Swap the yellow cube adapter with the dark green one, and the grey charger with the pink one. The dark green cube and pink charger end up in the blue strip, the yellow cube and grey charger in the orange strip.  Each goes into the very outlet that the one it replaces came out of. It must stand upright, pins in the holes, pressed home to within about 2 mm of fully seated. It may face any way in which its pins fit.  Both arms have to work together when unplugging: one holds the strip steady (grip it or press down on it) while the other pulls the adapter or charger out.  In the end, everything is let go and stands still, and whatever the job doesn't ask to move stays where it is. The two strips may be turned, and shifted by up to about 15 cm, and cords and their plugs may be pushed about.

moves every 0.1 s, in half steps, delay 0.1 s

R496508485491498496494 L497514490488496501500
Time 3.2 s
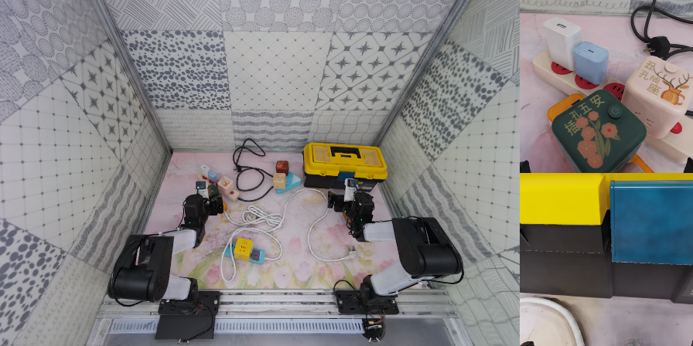C551 R590691379496540592600505502089 L449689373504543590600496498088

R493514469483494492494 L492528479475492501500
R483494445479490485479 L490522472465484499489
R472468427482484478482 L490502472461478500489
R443428422493470469467 L496468476458474499480
R427410423501462458476 L496456472452468499486
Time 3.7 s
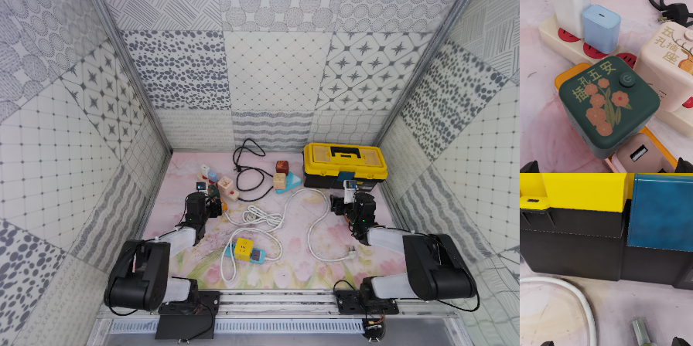C551 R586683371492544589599498510055 L448691369497559581600497506071

R393430436506448446475 L497456466443462495482
R367450456509438435487 L498464455436458493489
R349476473512430430484 L502486446422452488493
R345488480515428427490 L505506436411448485500
R347492486524426429486 L512516430403446481500
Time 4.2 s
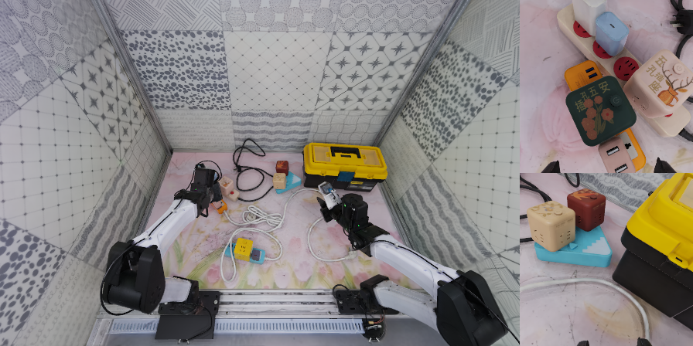C551 R556673361466544583579465551022 L452678370488581557596494528053

R343490487529422432491 L515512427400446476500
R340490490538418434491 L521504447407448470500
R334488492541414437495 L522498467416450465500
R331494495546410440500 L513514478436458470500
R329498497549404445500 L503528482452468478500
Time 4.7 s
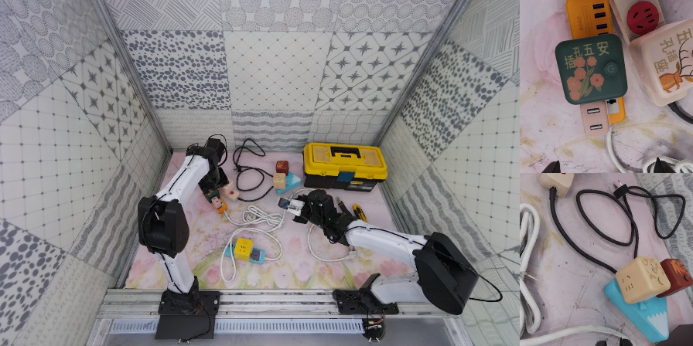C551 R524676358445551567522432570006 L457677374496599514583496556053

R331508503552402446495 L499538467466482489500
R333518504555398450495 L500536469476490494500
R335520512554402456500 L499522473485494498500
R340522515553408460500 L496516476487496499500
R362530519543430474500 L495510483490496501500
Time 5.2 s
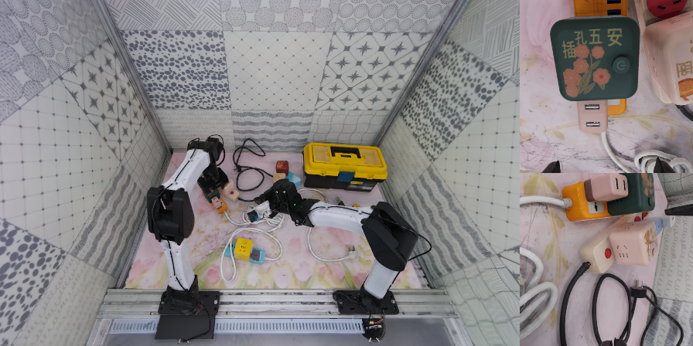C551 R491682364429554545464417543000 L457682371500600503579498561053

R384538517531448483500 L496506485492496500500
R423548507516468489500 L494506485492496500500
R449550504507482494500 L494506485492496500500
R468542496501490498500 L496506485492496500500
R472532495500492500500 L496506487492498502500
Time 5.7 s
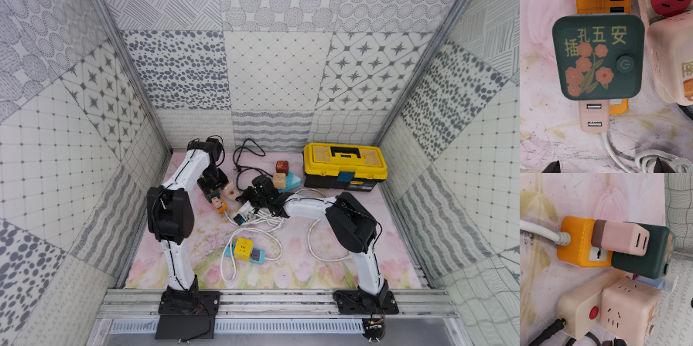C551 R477692367426556537450417526000 L457682371500600502578498562053

R476510496501494502500 L499504488492498502500
R478498496501494504500 L500504492
R480490495504494505500 L499504496
R482490495501494504500
R484492494501494504500
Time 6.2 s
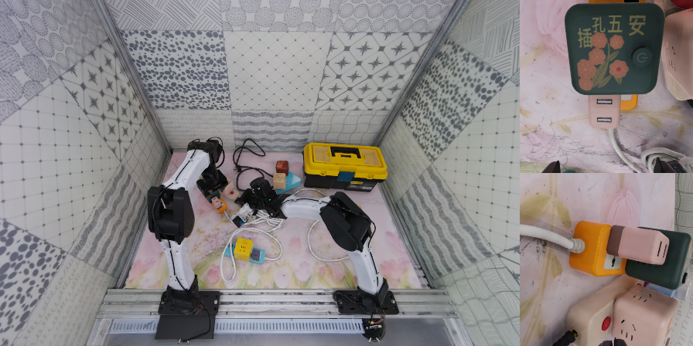C551 R476694368426556537450417525000 L456683369500600498578501563053

R484494494501494504500 L501498504
R488498493 L501498504
R490502494 L501496504
R495502497 L499496504
L499496504
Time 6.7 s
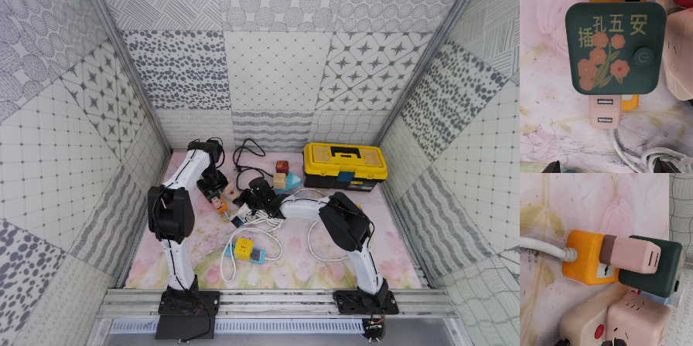C551 R474694367424555535450417524000 L456683369500600498578501563053

L499496504
hold
hold
hold
hold
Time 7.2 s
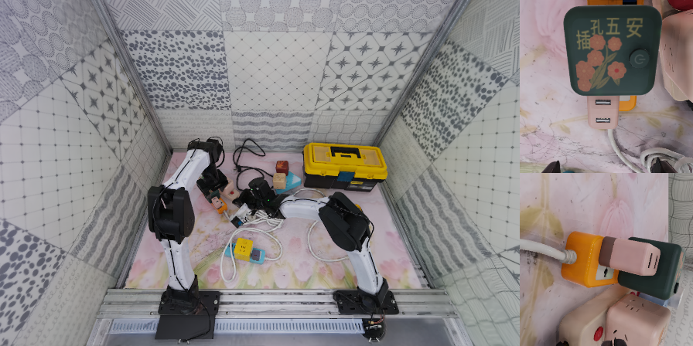C551 R474694367424555535451416524000 L456683370500600499578501563053

hold
R493506504
R483514507499502498500
R460526513 L500512508504500499500
R444540513 L502522516508500498500
R447550510498502499500 L500544515508500498500
R460556507 L498566509506500498500
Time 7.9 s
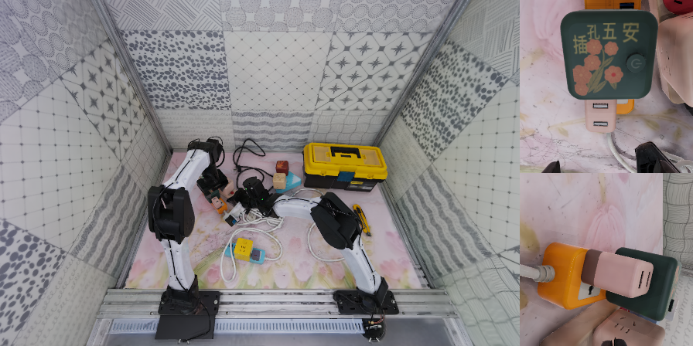C551 R465697369422552534452415521000 L457685371500600500578500563053

R483552507496504495500 L495572505
R492538510497506497500 L496568507506500498500
R500524508498506499500 L495556512506500498500
R502514508500506500500 L494552510
R509526502496506495500 L495544505502500499500
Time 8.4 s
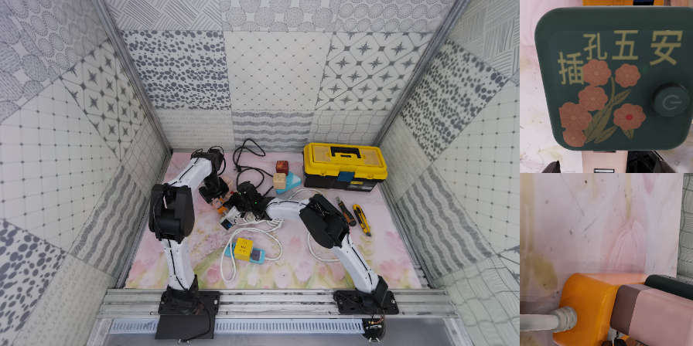C551 R462704369423555532450416522000 L456696370500600499577501564053

R519546495492506488500 L494538500
R535584484485508477500 L496526501
R551618474479508468500 L496518501
R564648462472508460500 L496512501
R580686451464508452500 L496512499
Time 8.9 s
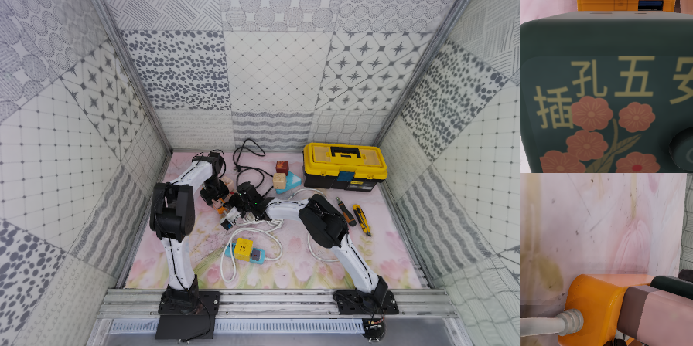C551 R462705369423555533450416522000 L456700370500600500577500564053

R580684451464508452500 L495512497
R579680449464508452500 L495512497
R581680449463508450500 L495508497498502501460
R581680449463508450500 L498504501500502500460
R581680449463508450500 L501502502500502500467
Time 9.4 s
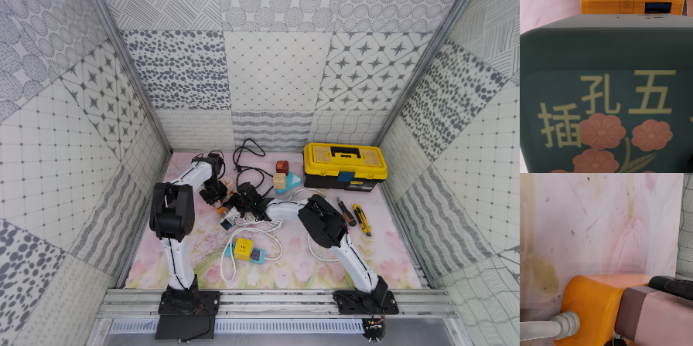C551 R462705370422554533451416521000 L455701370500600499577501564027

R581680449463508450500 L500502500500500500475
R581680449463508450500 L500502500500500500475
R581680449463508450500 L500502500500500500475
R581680449463508450500
R581680449463508448500
R583680448463508448500
R583680448463508448500
R583680446463508448500
R583680448463508448500
R583680448463508448500
R583680446463508448500
R583680446463508448500 L499488490494500500490
R583680446463508448500 L499474482490500501490
R583680448463508448500 L500452479490500501490
R583680448463508448500 L499430475490500501490
R583680446463508448500 L498402492501506504490
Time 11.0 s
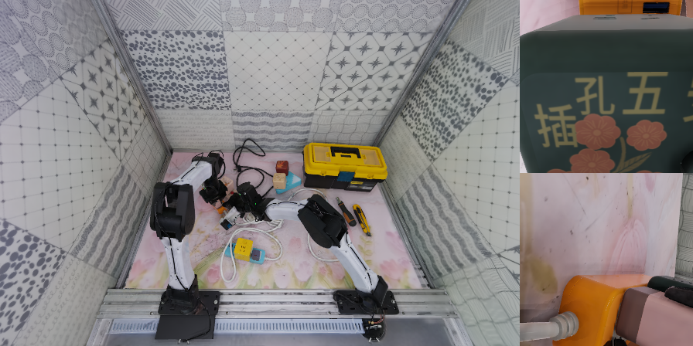C551 R461705370422553533451415521000 L455700370500600498577502563027

R583680446463508448500 L496378509510512508490
R583680448463508448500 L455378519539524520490
R583680448463508448500 L412378528567536533490
R583680446463508448500 L383390559592542547490
R583680446461508449500 L367398605608544553490
